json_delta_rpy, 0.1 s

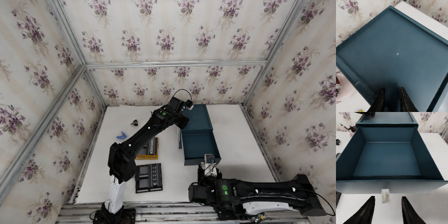R 163 -143 187, 87 -2 -50, -2 -100 0, 41. L 419 -78 227, 45 -53 -72, -75 -66 1, 20. Camera -114 34 904, 66 -2 -75, -5 -100 -2

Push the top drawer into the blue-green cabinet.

{"right": {"position": {"x": 8.0, "y": -0.1, "z": -0.3}, "rotation": {"roll": 0.0, "pitch": -0.2, "yaw": 0.1}, "grip": 0.48}, "left": {"position": {"x": -1.6, "y": 2.2, "z": 0.5}, "rotation": {"roll": 0.2, "pitch": 0.1, "yaw": 0.2}, "grip": 0.23}}
